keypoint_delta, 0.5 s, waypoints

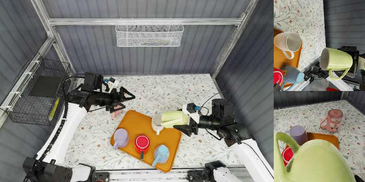R 186 611 325, -86 38 33, 35 -4 94, 77. L -48 563 389, 85 49 20, 51 -86 -5, 97. Camera 882, -1 78 63, 100 1 0

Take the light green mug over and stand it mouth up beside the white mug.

R471478519495392540467387463 L512484475490400496572439481
